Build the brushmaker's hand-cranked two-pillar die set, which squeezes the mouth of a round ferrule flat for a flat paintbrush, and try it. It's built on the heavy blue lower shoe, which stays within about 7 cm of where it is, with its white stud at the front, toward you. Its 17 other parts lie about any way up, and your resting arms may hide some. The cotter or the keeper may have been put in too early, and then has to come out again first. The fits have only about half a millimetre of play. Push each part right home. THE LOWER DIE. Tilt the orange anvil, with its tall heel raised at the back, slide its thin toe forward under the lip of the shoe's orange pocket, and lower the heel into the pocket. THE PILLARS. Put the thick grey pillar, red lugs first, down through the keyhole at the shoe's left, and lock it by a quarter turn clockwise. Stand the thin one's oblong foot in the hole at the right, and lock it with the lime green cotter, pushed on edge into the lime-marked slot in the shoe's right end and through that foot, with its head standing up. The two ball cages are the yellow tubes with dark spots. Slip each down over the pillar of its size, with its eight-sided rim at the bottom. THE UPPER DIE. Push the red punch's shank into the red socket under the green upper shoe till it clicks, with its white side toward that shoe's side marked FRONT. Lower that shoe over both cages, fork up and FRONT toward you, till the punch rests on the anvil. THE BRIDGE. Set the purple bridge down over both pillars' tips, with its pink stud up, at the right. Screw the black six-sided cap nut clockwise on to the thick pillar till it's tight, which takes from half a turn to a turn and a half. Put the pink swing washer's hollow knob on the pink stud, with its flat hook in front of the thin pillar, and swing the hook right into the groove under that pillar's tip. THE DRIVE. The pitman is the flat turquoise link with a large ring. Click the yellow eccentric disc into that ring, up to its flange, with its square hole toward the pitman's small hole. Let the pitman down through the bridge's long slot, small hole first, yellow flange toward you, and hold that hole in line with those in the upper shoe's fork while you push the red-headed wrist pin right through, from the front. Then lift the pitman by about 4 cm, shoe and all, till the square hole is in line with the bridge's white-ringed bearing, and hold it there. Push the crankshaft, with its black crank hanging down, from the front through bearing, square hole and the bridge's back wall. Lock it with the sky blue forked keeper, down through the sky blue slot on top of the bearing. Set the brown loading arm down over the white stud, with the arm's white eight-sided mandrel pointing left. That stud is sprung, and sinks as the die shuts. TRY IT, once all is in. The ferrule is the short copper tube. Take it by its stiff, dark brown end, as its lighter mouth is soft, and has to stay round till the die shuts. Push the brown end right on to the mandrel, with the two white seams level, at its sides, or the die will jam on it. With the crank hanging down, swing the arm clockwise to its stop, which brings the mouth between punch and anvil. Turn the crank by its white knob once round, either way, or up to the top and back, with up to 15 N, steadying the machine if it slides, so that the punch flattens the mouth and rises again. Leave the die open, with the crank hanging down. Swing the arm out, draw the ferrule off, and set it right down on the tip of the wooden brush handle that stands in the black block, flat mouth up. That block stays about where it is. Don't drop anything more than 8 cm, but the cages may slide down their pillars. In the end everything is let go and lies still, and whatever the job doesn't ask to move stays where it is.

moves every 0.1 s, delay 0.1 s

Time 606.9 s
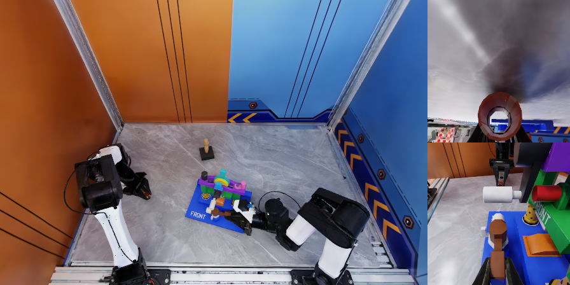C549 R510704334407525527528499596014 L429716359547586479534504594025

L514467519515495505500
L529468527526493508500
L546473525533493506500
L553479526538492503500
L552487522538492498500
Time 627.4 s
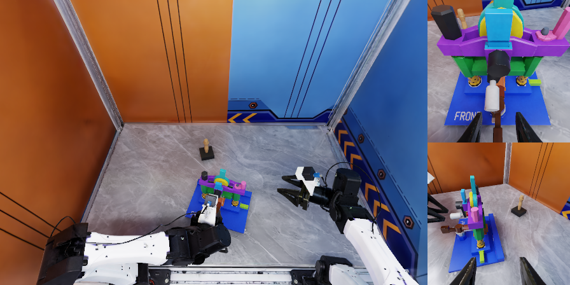C549 R556668346415523547547496588045 L499686331523550583596499474039

R499504497496500501500
R500503498
hold
hold
hold
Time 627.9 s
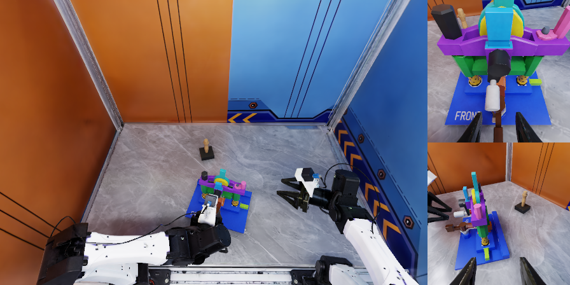C549 R556670345414524545547500588045 L499686331523550583596499474039

R500498501
hold
hold
hold
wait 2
L504501504501501500505
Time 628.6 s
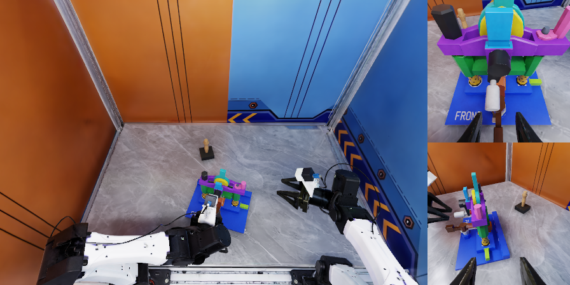C549 R556670345414524546547501588045 L499686331523550583596499474039

L507502508502502500505
L509504513
L510505516
L510504516
L510504514501502498500
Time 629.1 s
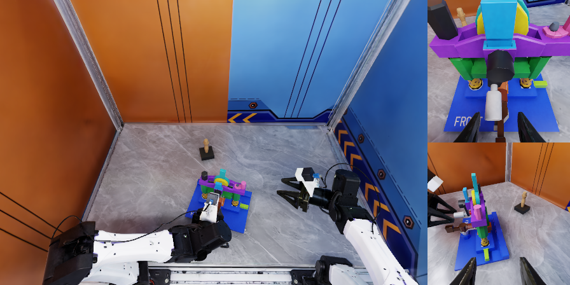C549 R556670345414524546547500588045 L500689334521550584597502474044

L508503512
L507503511500501498500
L506501507
L506499504
L506496502501502498500
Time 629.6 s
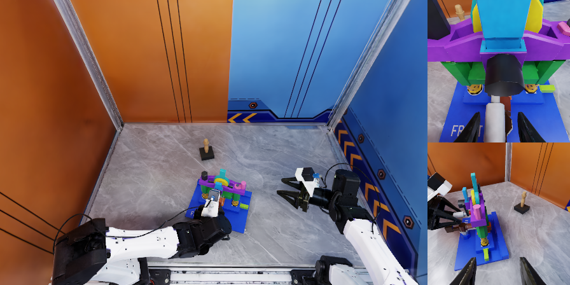C549 R556670345415524546547500588045 L500692338520551584597503475044

L506496502
L505496502
L505497502
L504497501
L503498501
